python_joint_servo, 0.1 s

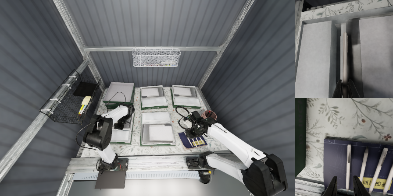R joints 15 67 41 -60 -2 1, 169 -248 74, 4 6 -100, 25 -97 -5, 24. L joints -18 102 64 -75 -32 -110, 240 322 77, -15 60 -78, 98 -1 -20, 7. Camera -46 68 798, 63 0 -78, -1 -100 -1
right.servo_j([0.266, 1.171, 0.722, -1.052, -0.032, 0.021])
right.gripper.move(0.024)
left.servo_j([-0.310, 1.777, 1.121, -1.307, -0.560, -1.924])
left.gripper.move(0.007)

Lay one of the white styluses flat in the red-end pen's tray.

right.servo_j([0.260, 1.194, 0.698, -1.068, -0.012, 0.023])
left.servo_j([-0.310, 1.803, 1.098, -1.313, -0.590, -1.941])
left.gripper.move(0.000)
